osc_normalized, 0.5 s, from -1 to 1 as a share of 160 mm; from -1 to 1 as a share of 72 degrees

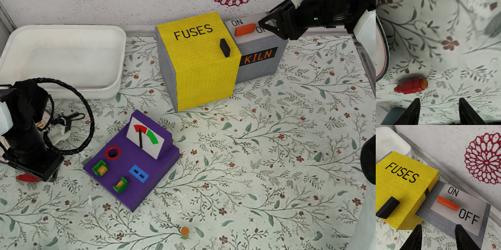R 553 -190 247, 55 61 -58, 74 -67 0, 39. L 252 343 54, -15 13 -98, -38 -92 -7, 46. Camera 15 5 708, 49 -1 -87, -1 -100 0

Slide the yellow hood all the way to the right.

[0.000, 0.000, 0.000, 0.000, 0.000, 0.000, 0.16, -0.009, -0.028, 0.017, 0.083, -0.064, 0.264, 0.01]
